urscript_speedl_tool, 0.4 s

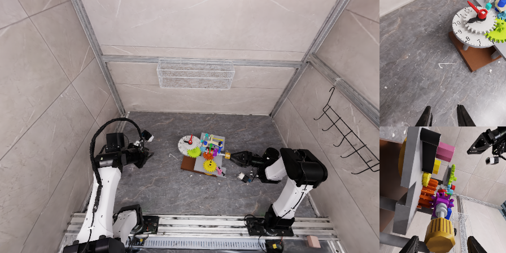R 245 718 411, -98 1 21, -8 -95 -30, 54. L -173 627 376, 46 68 57, 77 0 -63, 28. Camera 849, 2 76 65, 100 -3 0

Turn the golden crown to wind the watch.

speedl(in_tool([0.001, 0.001, 0.030, 0.01, 0.02, 0.00]), a=5) # right
rq_move(108) # right
speedl(in_tool([0.000, -0.001, 0.000, 0.00, 0.00, 0.00]), a=5) # left
rq_move(178) # left
